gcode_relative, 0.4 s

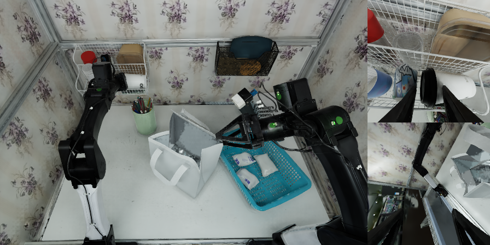R 181 -74 441, 1 93 -38, 42 -35 -84, 88. L 622 313 294, 91 -2 -41, 5 -98 17, 45. Camera -145 35 886, 65 -1 -76, -1 -100 0

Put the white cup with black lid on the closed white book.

T1 G91 G1 X0.0 Y0.0 Z0.0 A0.0 B0.0 C0.0 S88.4
T2 G91 G1 X0.5 Y0.6 Z0.1 A0.0 B-0.2 C-0.1 S39.3
